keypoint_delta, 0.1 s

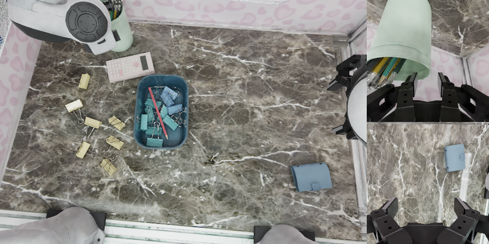R 313 456 160, 5 100 0, -4 0 -100, 85. L -274 578 507, -31 68 67, -90 1 -43, 32. Camera 754, 0 96 28, 100 0 0

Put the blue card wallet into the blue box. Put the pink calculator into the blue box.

R485540495541492502544495502 L507478475502504494491502495
